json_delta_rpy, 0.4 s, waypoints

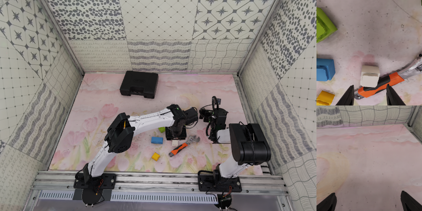R 385 -313 68, 90 -9 -42, -11 -99 -2, 93. L 207 -96 56, 1 -2 -100, 3 -100 2, 47. Camera -160 -33 898, 57 3 -82, 2 -100 -2

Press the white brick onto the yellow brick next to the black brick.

{"left": {"position": {"x": -4.5, "y": 2.4, "z": -6.1}, "rotation": {"roll": 1.9, "pitch": 1.4, "yaw": 0.0}, "grip": 0.49}}
